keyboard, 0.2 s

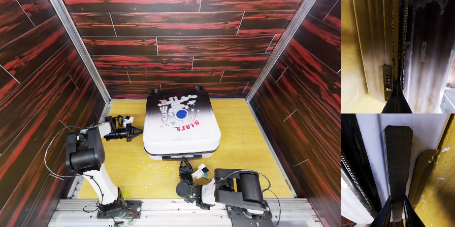R 65 726 261, -10 12 99, 2 99 -11, 23. L -174 678 412, 93 25 25, 25 -97 3, 0. Camera 797, -1 78 63, 100 1 0

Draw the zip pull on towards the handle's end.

R> x23 L> d1 s26 q2
